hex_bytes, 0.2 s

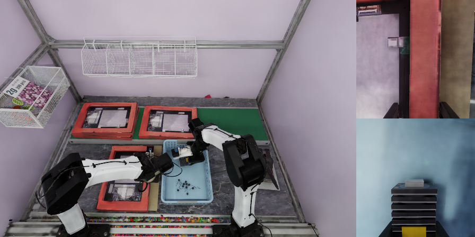R 62 850 422, -31 95 -8, -22 1 98, 36. L -137 835 344, -18 91 38, 98 19 0, 45. Camera 873, 1 78 63, 100 -1 0

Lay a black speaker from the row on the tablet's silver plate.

800800800800800800BA987880069E7718227CD83F
